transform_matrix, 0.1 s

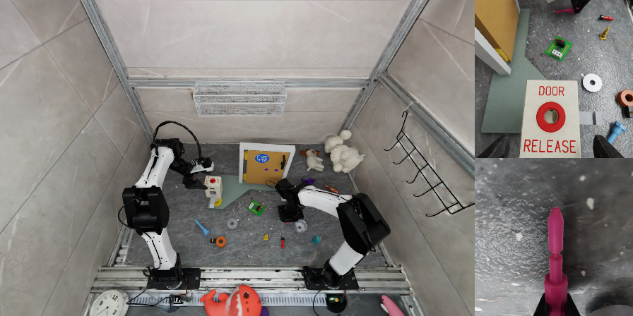R 235 -176 22, -3 -2 -100, 7 -100 1, 14. L 340 196 205, -5 -70 -71, -100 8 0, 71. Camera -120 63 901, 64 0 -77, 0 -100 0
right matrix: 0.997 0.066 -0.030 0.235 0.065 -0.998 -0.017 -0.176 -0.031 0.015 -0.999 0.022; gripper: 0.014
left matrix: -0.056 -0.997 -0.051 0.340 -0.708 0.075 -0.702 0.196 0.704 -0.004 -0.711 0.205; gripper: 0.071

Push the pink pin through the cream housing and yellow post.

right matrix: 1.000 -0.021 0.000 0.221 -0.021 -1.000 0.000 -0.149 0.000 0.000 -1.000 0.056; gripper: 0.000
left gripper: 0.070
